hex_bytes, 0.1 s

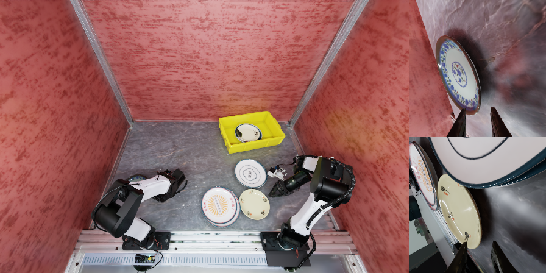R 352 845 317, -68 69 -24, 65 72 24, 27. L -268 846 331, -68 69 25, 65 72 -22, 29. Camera 889, 1 77 64, 100 -1 0

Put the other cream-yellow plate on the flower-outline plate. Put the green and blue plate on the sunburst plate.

7EF7F780C8097F1803B247EA7FE80B7FB7EC807ACE
